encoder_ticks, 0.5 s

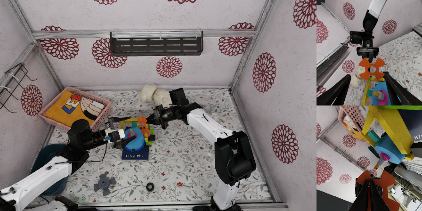R joints 22 101 79 -25 -59 92, 338 -5 234, -2 92 -38, -70 -28 -66, 3. L joints -25 66 36 23 40 44, 272 56 279, 41 -91 -9, -72 -26 -64, 75. Camera -136 -55 900, 65 -1 -76, -2 -100 0
2302,3201,2945,1759,1371,3093,3,1760,2798,2456,2306,2506,2550,75

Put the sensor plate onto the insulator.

2316,3168,2945,1794,1323,3180,0,1760,2798,2456,2305,2506,2550,76
